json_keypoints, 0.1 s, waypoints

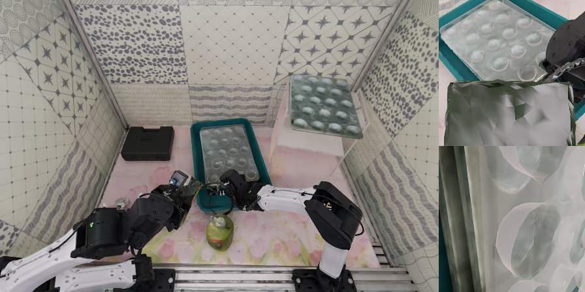R 350 -9 78, 73 11 -67, 67 10 74, 33. L 168 155 324, 78 -40 -48, -52 -84 -16, 51. Camera -119 55 884, 64 0 -77, 0 -100 0
{"right": {"points": [262.2, -22.0, 158.9, 332.4, -11.7, 58.5, 367.8, -6.6, 97.9]}, "left": {"points": [74.0, 202.5, 382.0, 149.1, 125.0, 318.8, 186.3, 184.5, 329.9]}}

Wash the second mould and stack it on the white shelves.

{"right": {"points": [269.2, -18.0, 152.3, 337.9, -10.2, 50.5, 374.5, -4.7, 90.0]}, "left": {"points": [73.5, 202.1, 380.9, 150.4, 127.2, 317.8, 184.8, 183.3, 328.3]}}
